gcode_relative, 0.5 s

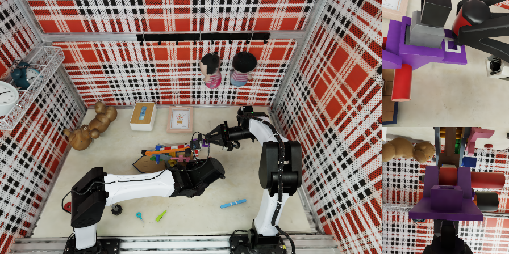R 366 -138 205, 2 96 -29, -100 -1 -8, 21. L 279 -120 174, 81 -22 -54, -4 -95 32, 43. Camera -133 -64 879, 64 0 -77, -1 -100 -1

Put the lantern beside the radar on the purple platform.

T1 G91 G1 X0.2 Y0.0 Z0.2 A0.0 B0.0 C0.0 S0.0
T2 G91 G1 X0.0 Y0.0 Z0.0 A0.0 B0.0 C0.0 S42.4
